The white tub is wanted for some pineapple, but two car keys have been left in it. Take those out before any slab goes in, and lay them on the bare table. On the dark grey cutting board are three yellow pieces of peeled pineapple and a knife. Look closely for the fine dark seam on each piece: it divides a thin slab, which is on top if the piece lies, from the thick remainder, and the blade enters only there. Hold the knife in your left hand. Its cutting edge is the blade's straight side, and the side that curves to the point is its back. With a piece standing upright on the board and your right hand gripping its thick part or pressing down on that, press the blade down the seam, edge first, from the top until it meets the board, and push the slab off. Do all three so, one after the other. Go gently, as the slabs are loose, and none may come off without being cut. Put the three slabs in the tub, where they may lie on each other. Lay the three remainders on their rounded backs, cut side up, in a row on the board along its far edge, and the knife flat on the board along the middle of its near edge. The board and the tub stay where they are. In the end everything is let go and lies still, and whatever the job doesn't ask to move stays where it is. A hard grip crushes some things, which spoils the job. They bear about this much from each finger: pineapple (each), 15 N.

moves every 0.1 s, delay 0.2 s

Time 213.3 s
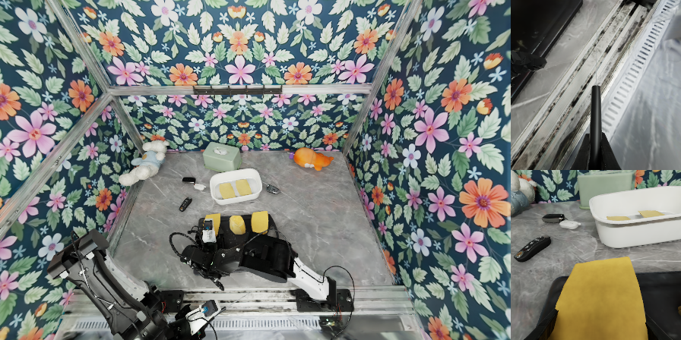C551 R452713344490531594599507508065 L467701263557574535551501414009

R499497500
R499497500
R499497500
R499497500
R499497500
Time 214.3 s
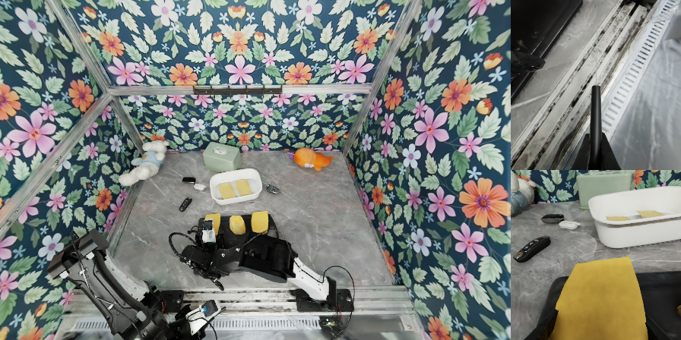C551 R452713344491531595599507508065 L467701263557574535551501414009

R499498500
R499498500
R499498500
R499498500
R499498500500500501525
R499498500500500501525
R499478500500499501513
R501458500
R501436500499491497500
R499417500499483495500
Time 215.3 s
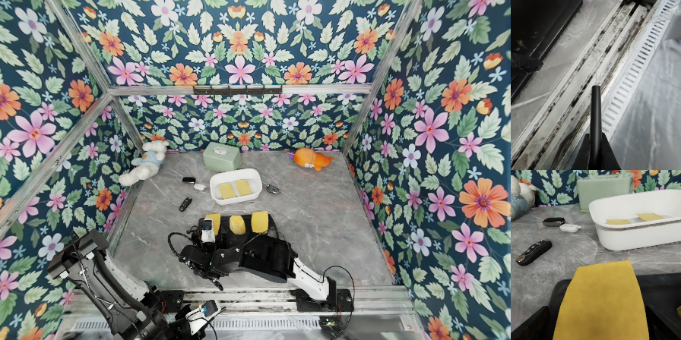C551 R451710344491530595600507507089 L467701263557574535551501414009

R501426499499476492500
R506449499498472487500
R508479500498470483500
R507494501498469482500
R506498498498467484500
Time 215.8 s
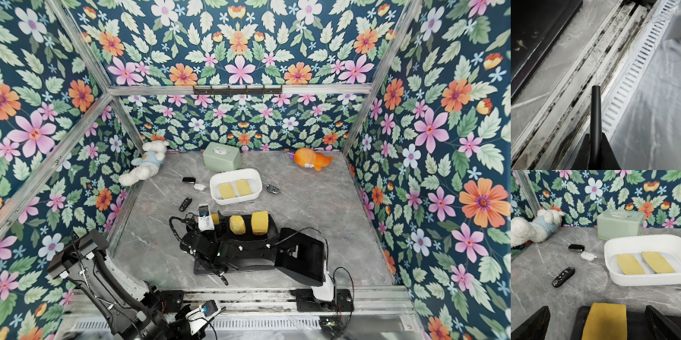C551 R452681343475528593597506524089 L467701263557574535551501414009

R504495496499466487500
R504493494499466490500
R503494493500465491500
R503497492500465490500
R504500490500465490500
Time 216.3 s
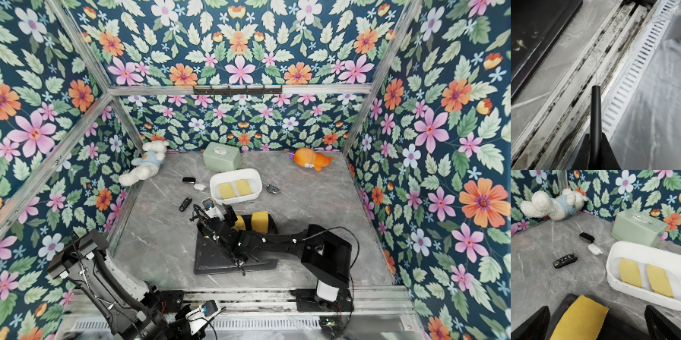C551 R457679345454536581584489553089 L467701263557574535551501414009

R505501488499464490500
R506504486499464489500
R508506484499464489500
R508508482498463488500
R509508480498463489500
